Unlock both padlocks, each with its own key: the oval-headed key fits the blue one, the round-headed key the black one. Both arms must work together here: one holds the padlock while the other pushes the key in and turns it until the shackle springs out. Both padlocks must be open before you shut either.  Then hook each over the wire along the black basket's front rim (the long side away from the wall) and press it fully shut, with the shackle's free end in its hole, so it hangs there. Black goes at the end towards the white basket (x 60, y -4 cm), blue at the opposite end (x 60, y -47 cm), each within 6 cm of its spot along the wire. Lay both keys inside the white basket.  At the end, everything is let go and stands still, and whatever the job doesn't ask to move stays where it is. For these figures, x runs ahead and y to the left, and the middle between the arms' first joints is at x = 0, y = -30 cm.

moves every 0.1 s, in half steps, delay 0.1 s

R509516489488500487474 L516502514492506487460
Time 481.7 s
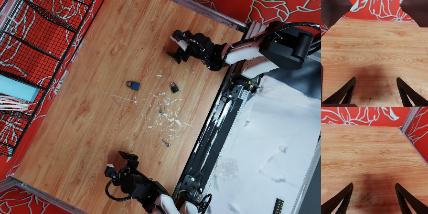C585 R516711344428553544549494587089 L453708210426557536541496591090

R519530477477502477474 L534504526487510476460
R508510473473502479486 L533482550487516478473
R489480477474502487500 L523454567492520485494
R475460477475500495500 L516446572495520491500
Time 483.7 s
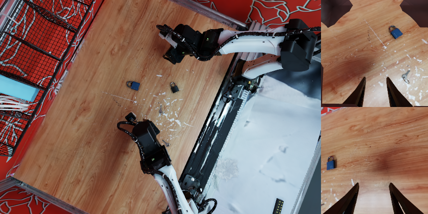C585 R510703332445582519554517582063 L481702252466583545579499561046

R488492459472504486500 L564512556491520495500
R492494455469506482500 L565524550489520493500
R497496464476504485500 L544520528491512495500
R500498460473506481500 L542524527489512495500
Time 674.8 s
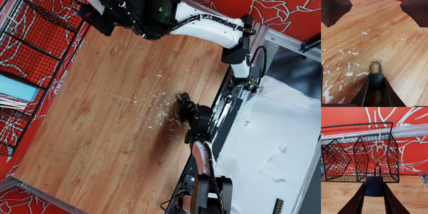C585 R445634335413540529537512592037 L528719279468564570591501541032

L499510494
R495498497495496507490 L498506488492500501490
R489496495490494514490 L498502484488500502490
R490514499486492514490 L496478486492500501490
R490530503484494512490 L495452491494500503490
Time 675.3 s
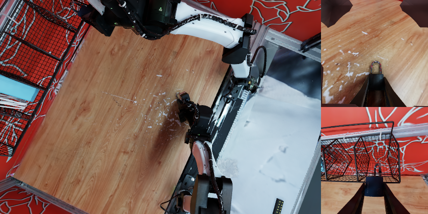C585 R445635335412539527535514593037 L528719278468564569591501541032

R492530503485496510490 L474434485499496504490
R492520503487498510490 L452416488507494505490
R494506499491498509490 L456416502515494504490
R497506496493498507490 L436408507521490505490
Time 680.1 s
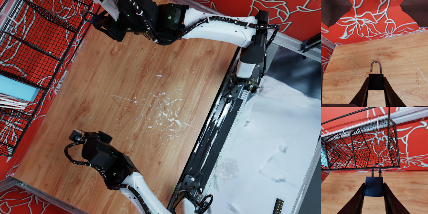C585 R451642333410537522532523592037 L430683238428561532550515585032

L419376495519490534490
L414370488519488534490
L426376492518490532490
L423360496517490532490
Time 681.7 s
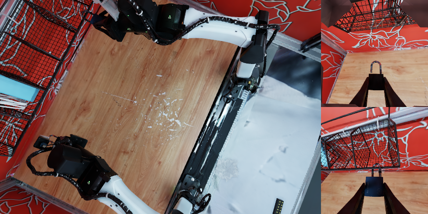C585 R451642333410537522532523592037 L412667236423558527542515590032

L468378504519496534490
L470384502517496534490
L472390502517496532490
L472390502517496532490
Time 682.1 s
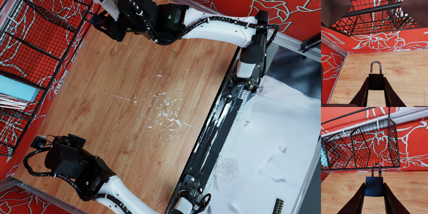C585 R451642333410537522532523592037 L412665236423558527542514590032

L472390502517496534490
L472388502519496534490
L474392502518498532490
L478406501516498530490
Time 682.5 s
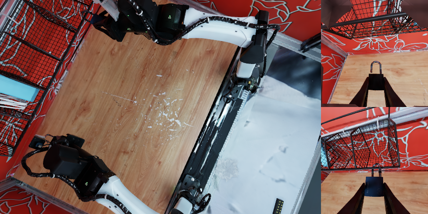C585 R451642333410537522532523592037 L411663236422556527542514590032

L484422500513498524490
L492440501511500519490
L496456501508500513490
L496470501505500509490
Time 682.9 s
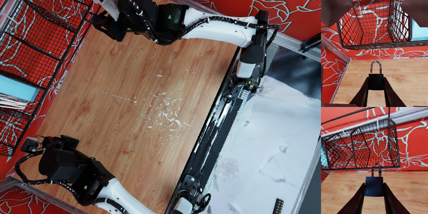C585 R451642333410537522532523592037 L408655237417547530540514591032

L498486500
hold
L500506500
L500506500
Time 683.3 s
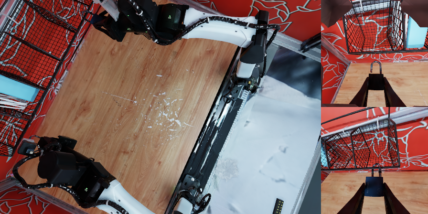C585 R451642333410537522532523592037 L408651237415544531540513591032

L500506500
L500506500
L500506500
L500506500
L500506500
L500506500
L500506500
L500506500
L500506500
L500506500
R497492506509504509490 L500506500
R493484511518508516490 L500506500
R494490513527512519490 L498504500499498496490
R496496515531514520490 L496500501
R496496515533518522490 L490496501
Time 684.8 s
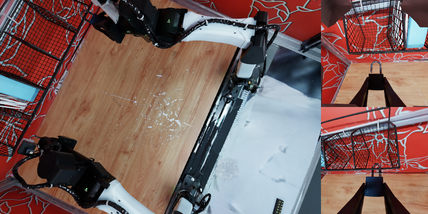C585 R451643334409533526533518593037 L408651237415544530540513591032

R496498517535520521490 L486500504499496496490
R496496517535522521490 L483504506
R497496519535522521490 L479508509499496496490
R495494519535524521490 L485516508499498494490
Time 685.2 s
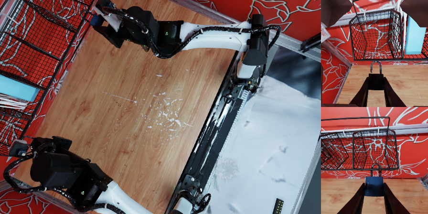C585 R450644334410521537539505592037 L406645237414542530538513591032

R493494519536524523490 L491520505
R493494519536524525490 L495522505
R493494519536524525490 L495522505
R494494517536524525490 L495522505
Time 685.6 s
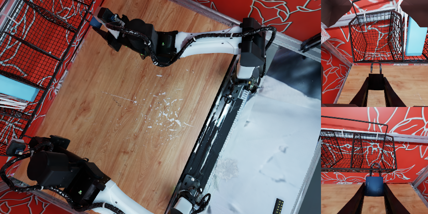C585 R449645334413509548547492588037 L406645237414542530538514591032

R496496517536524525490 L495522505
R498498514536524525490 L494520503
R500500516536524523490 L496516503
R502502514536522523490 L498510502
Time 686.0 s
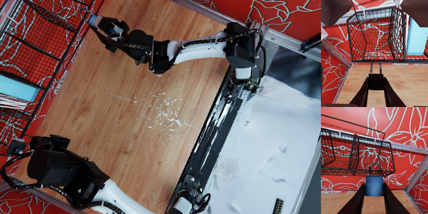C585 R447646336418493557557482580037 L405646238415543529538513592032

R504506512535522521490 L498508502
R502512512528518516490 L498508500
R501514510520514511490 L500508500
R499516508513510506490 L500508500
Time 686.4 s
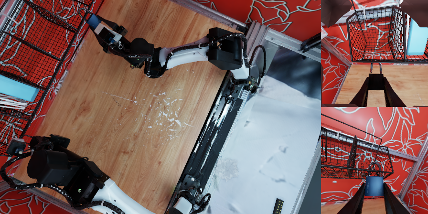C585 R446647336424477561565475571037 L405647238415543529538512592032

R495520507511508505490 L500508500
R493522507508506503490 L500508500
R491526507508506503490 L500506500
R493526505506504499490 L500506500
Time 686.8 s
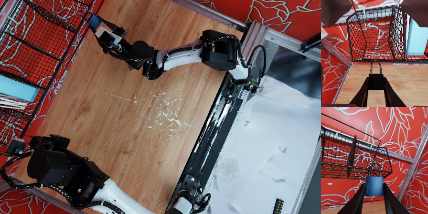C585 R446648337427472563568473568037 L405647238415543529538512592032

R493524505 L500506500
R493524505 L500506500
R493524505 L500506500
R493524505 L500506500
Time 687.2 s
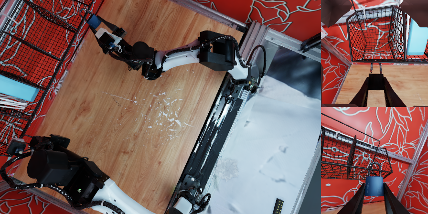C585 R446648337428470563569473567037 L405647238415543529538512592032

R493524505 L500506500
R493524505 L500506500
R494522503 L500506500
R494522503499500494490 L500506500
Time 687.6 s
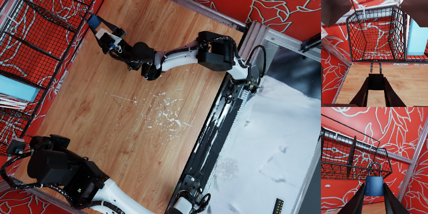C585 R446648337429469563570474566037 L405647238415543529538512592032

R494520501499500492490 L500506500
R494520501499500492490 L500506500
R494520501499500492490 L500504500
R494520501499500492490
R494520501499500492490
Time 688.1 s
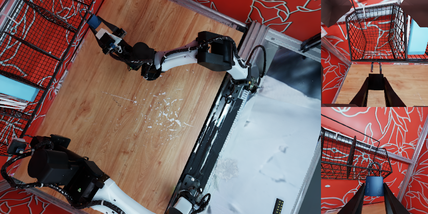C585 R446648337429468563570474566037 L405647238415544529538512592032

R494520501499500492490
R494520501499500492490
R494520501499500492490 L502496500498500498490
R494520501499500492490 L506494497
R494520501499500492490 L508484497
R494520501499500492490 L510468497
R494520501499500492490 L513442494
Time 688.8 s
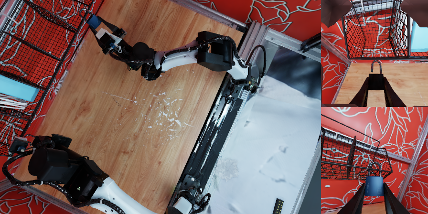C585 R446648337429468563570474566037 L405651238416547528538513592032

R494520501499500492490 L512418496505500507490
R494520501499500492490 L510414497506500511490
R494520501499500492490 L510424497505500509490
R494520501499500492490 L510442497505500507490
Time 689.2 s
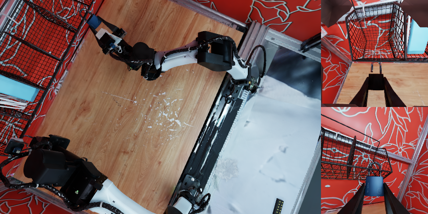C585 R446648337429468563570474566037 L406646237416547528538513592032

R494520501499500492490 L508446499505500509490
R494520501499500492490 L514450496505500509490
R494520501499500492490 L519452493505500509490
R494520501499500492490 L540466482503500506490
R494520501499500492490 L559478474500500500490
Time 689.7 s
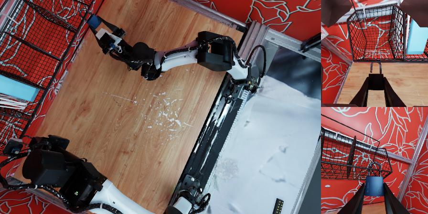C585 R446648337429469563570474566037 L406646237417548528538513591032

R494520501499500492490 L553432477503500508490
R494520501499500492490 L536372485511500519490
R494520501499500492490 L504354501513500524490
R494520501499500492490 L483360510516500526490
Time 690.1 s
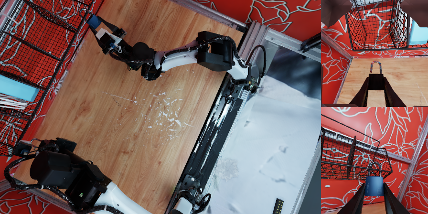C585 R446648337429469563570474566037 L410645234418550527538514591032

R494520501499500492490 L485396510511500521490
R494520501499500492490 L478444515506500513490
R494520501499500492490 L476468517503500510490
R494520501499500492490 L474456518506500513490
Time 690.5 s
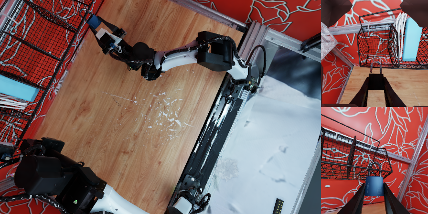C585 R446648337429469563570474566037 L406636237414543529537512592032

R494520501499500492490 L480442513508500515490
R494520501499500492490 L489430506508500517490
R494520501499500492490 L496434501508500515490
R494520501499500492490 L500448498506500513490
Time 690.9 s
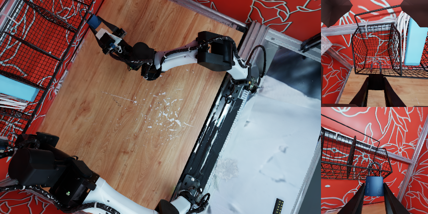C585 R446648337429469563570474566037 L401637240414542529537512592032

R494520501499500492490 L500458498506500511490
R494520501499500492490 L500464500503500510490
R494520501499500492490 L498470500503500510490
R494520501499500492490 L498472500503500510490
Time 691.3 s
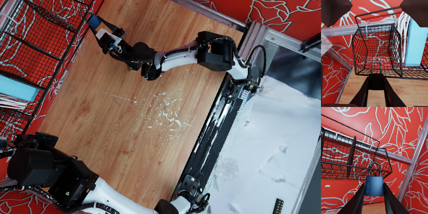C585 R446648337429469563570474566037 L401637240414542529537512592032

R494520501499500492490 L500466500505500509490
R494520501499500492490 L502464500505500509490
R494520501499500492490 L502464498505500509490
R494520501499500492490 L502464498505500509490
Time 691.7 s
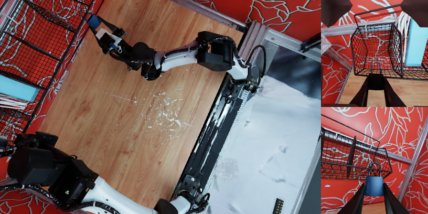C585 R446648337429469563570474566037 L400638240414542529537513592032

R494520501499500492490 L502464498505500509490
R494520501499500492490 L504468499503502510490
R494520501499500492490 L504470497503502508490
R494520501499500492490 L506474497503500506490
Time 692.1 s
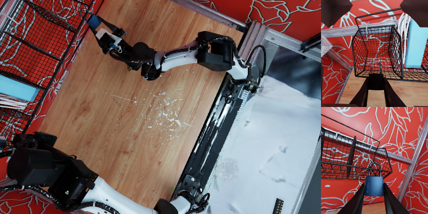C585 R446648337429469563570474566037 L400637240413540529537513592032

R494520501499500492490 L508480497
R494520501499500492490 L508480497
R494520501499500492490 L508482497
R494520501499500492490 L508482497
R494520501499500492490 L508482497
R494520501499500492490 L506486497
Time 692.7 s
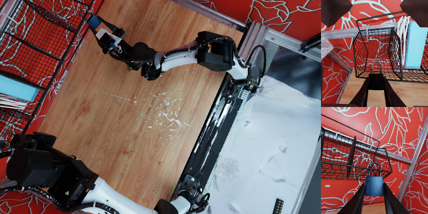C585 R446648337429469563570474566037 L400635240413539530537512592032

R494520501499500492490 L502494500
R494520501499500492490
R494520499499500492490 L498504502
R494520499499500492490 L498504502
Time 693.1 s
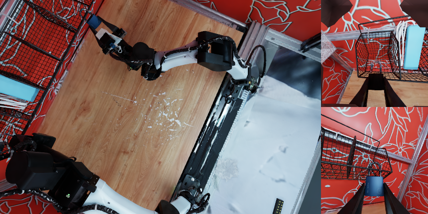C585 R446648337429469563570474566037 L400633240412537530536512592032

R494520501499500492490 L498504500
R494520503499500492490 L498504500
R494520503499500492490 L498504500
R494520501499500492490 L498504502
R494520499499500492490 L498504502
R494520499499500492490 L498504502
R494520501499500492490 L498504500
R494520503499500492490 L511506494
R494520501499500492490 L523508489
R494520501499500492490 L544518480
R494520501499500492490 L561516471
R494520501499500492490 L553514475502500502490
R494520501499500492490 L539514487505502505490
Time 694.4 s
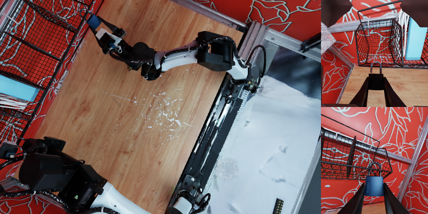C585 R446648337429469563570474566037 L406640236414542528536514592032

R494520501499500492490 L514534500504502501490
R494520501499500492490 L503558506500502498490
R494520501499500492490 L495562509499502494490
R494520501499500492490 L491554511499502494490
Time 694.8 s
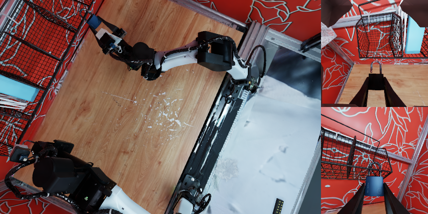C585 R446648337429469563570474566037 L409644234414542528537514592032

R494520501499500492490 L487546512
R494520501499500492490 L484550512499500494490
R494520501499500492490 L486556512497500492490
R494520501499500492490 L484552514497500490490
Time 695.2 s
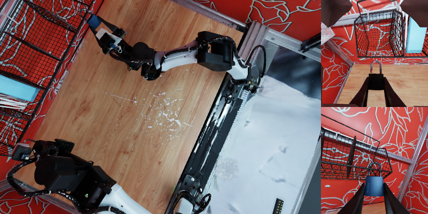C585 R446648337429469563570474566037 L408646235413541528536513592032

R494520501499500492490 L482540513497502492490
R494520501499500492490 L480526513
R494520501499500492490 L480514513502502498490
R494520501499500492490 L482506515
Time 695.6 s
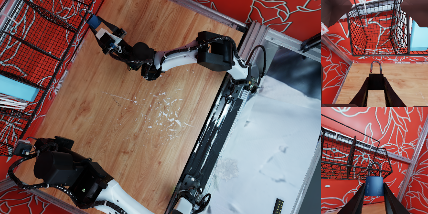C585 R446648337429469563570474566037 L406649236414543528537514592032

R494520501499500492490 L487510512
R494520501499500492490 L489516510
R494520501499500492490 L493522507
R494520501499500492490 L495524507499500494490
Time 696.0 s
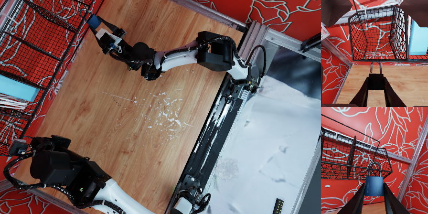C585 R446648337429469563570474566037 L405647237413541528536513592032

R494520501499500492490 L495526507497500494490
R494520501499500492490 L495524507
R494520501499500492490 L497522505
R494520501499500492490 L498514502
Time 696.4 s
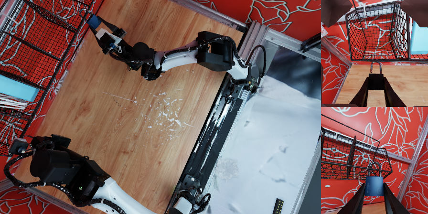C585 R446648337429469563570474566037 L404649237414543528537514592032

R494520501499500492490 L500504500
R494520501499500492490 L502498500
R494520501499500492490
R494520501499500492490
